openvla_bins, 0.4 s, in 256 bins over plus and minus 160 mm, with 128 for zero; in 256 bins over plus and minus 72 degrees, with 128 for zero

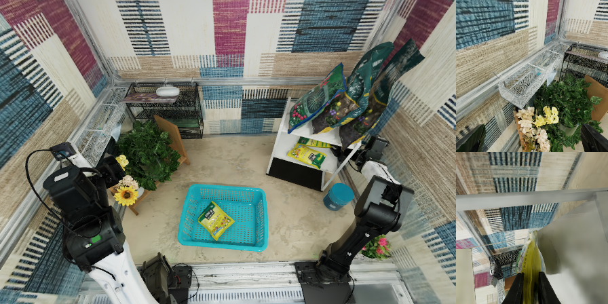R 481 -44 907, -51 -45 73, 13 80 59, 16. L -373 34 516, -54 -50 68, 83 -43 34, 94. Camera 895, -1 -63 -78

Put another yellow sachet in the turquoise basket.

137 141 104 131 135 139 0 128 128 128 128 128 128 255
